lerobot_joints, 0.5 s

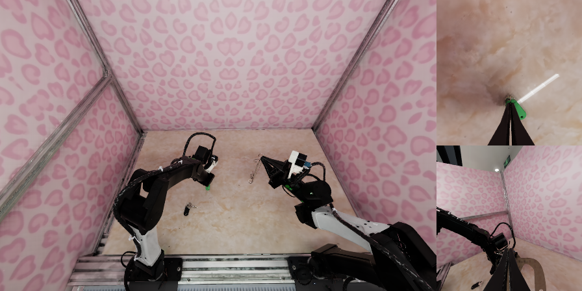R joints 20 74 21 76 -30 23, 297 -106 301, 58 74 34, 81 -55 -18, 2. L joints -24 109 69 -32 6 10, 365 119 30, 23 -22 -95, -58 -81 5, 2. Camera -49 60 800, 64 0 -77, -1 -100 -1
{"right_j1.pos": 19.8, "right_j2.pos": 74.2, "right_j3.pos": 21.4, "right_j4.pos": 76.1, "right_j5.pos": -29.5, "right_j6.pos": 23.4, "right_grip.pos": 2, "left_j1.pos": -24.3, "left_j2.pos": 109.0, "left_j3.pos": 69.2, "left_j4.pos": -32.2, "left_j5.pos": 6.5, "left_j6.pos": 9.9, "left_grip.pos": 2}

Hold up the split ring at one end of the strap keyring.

{"right_j1.pos": 19.8, "right_j2.pos": 74.2, "right_j3.pos": 21.4, "right_j4.pos": 76.1, "right_j5.pos": -29.5, "right_j6.pos": 23.4, "right_grip.pos": 0, "left_j1.pos": -24.8, "left_j2.pos": 98.9, "left_j3.pos": 73.9, "left_j4.pos": -39.7, "left_j5.pos": 4.7, "left_j6.pos": 12.8, "left_grip.pos": 0}
